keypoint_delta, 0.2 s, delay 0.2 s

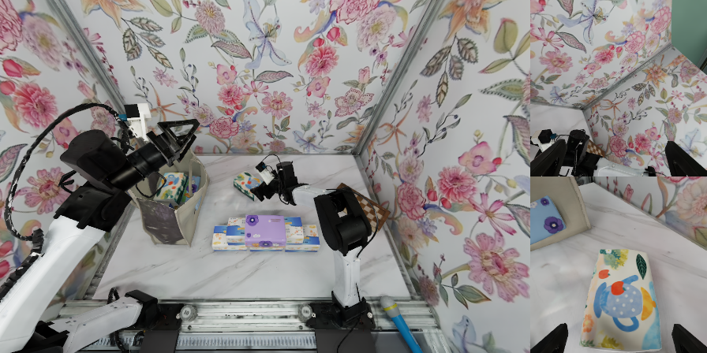R -27 704 537, -68 52 51, 61 2 80, 94. L -178 298 386, 68 -9 73, 40 -78 -47, 94. Camera 793, 0 77 64, 100 0 0

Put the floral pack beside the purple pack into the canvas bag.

R500500500497500496503500504 L468465511477492532508534485
